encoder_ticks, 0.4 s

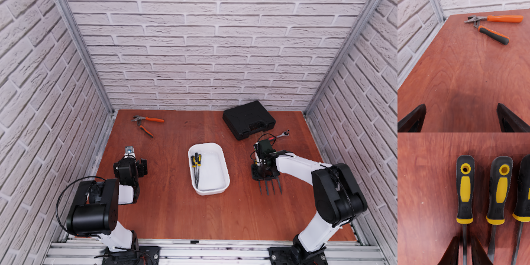R joints 17 99 55 -33 4 16, 325 -218 15, 23 0 -97, 1 -100 1, 13. L joints 6 91 21 41 -13 6, 371 373 55, 83 30 -47, 24 -95 -19, 85. Camera -118 66 886, 63 0 -78, 0 -100 1
2241,3171,2679,1671,2095,2231,13,2116,3082,2290,2516,1898,2115,85

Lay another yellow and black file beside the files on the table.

2255,3144,2740,1580,2096,2250,13,2116,3082,2290,2516,1898,2115,85
